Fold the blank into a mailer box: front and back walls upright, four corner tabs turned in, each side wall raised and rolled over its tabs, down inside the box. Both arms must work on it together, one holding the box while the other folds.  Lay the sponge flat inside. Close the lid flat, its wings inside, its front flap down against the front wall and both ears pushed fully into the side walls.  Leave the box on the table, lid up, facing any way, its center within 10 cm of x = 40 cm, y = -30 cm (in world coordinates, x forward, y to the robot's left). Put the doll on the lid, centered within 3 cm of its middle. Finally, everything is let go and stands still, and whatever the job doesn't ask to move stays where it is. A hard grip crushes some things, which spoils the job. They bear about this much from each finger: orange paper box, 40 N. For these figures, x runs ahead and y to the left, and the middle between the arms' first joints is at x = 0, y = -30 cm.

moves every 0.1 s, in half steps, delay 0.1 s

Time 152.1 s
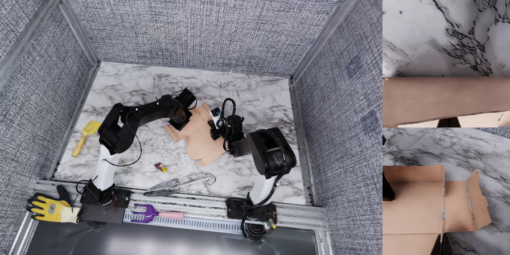C562 R518721377447550568580502561001 L489729377519596519564473571000

R497500501473500476500 L448594441469498529500
R497500501475500477500 L446594440469498529500
R498500499475500477500 L449594439469498529500
R499500497475500477500 L449594439469498529500
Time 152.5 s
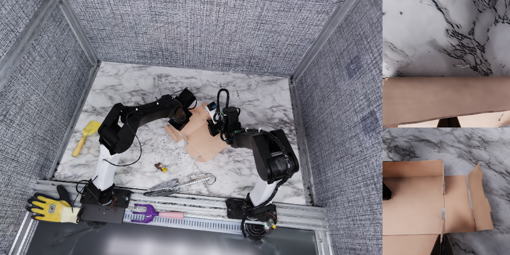C562 R517721379452564561580502560001 L489729377519596519564473571000

R499500497475500477500 L449594439469498529500
R501502498475500477500 L449594439469498529500
R501502498474500479500 L449594439469498529500
R501502498474500479500 L448594441469498529500
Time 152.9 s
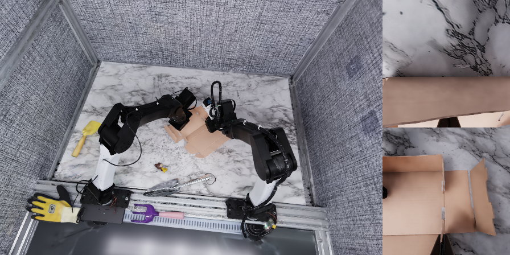C562 R516721380460576551580501560001 L489729377519596519564473571000

R501502498474500479500 L449594439469498529500
R501502498474498479500 L449594439469498529500
R501502498475498477500 L448592441469498529500
R501502498475498477500 L449594439469498529500
